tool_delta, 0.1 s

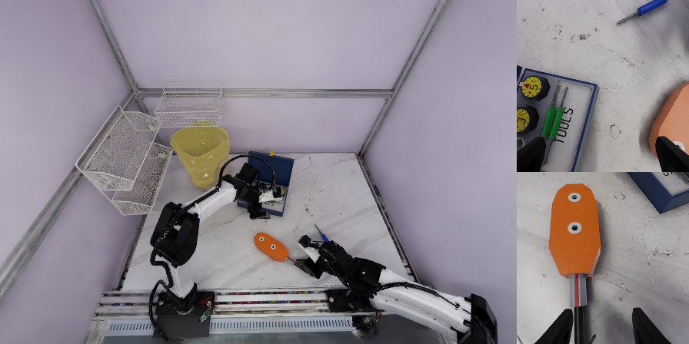R 186 832 274, -53 70 47, 64 -4 77, 51. L 48 771 453, 61 79 7, -1 11 -99, 91. Camera 901, 1 77 64, 100 -2 0

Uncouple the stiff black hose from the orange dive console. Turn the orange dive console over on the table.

R500467496511493495499 L494543504483499514501
